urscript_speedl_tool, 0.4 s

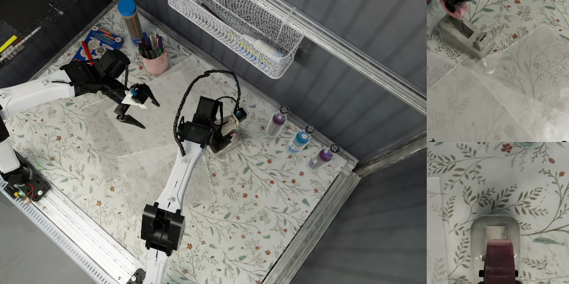R 39 1001 330, 45 86 24, 50 -2 -87, 16. L -205 948 381, 71 59 -39, -47 -1 -88, 80. Camera 1120, 0 96 29, 100 0 0

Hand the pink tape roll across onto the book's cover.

speedl(in_tool([0.000, 0.000, 0.000, 0.00, 0.00, 0.00]), a=5) # right
rq_move(255) # right
speedl(in_tool([-0.002, 0.002, 0.001, 0.00, 0.01, 0.01]), a=5) # left
rq_move(37) # left
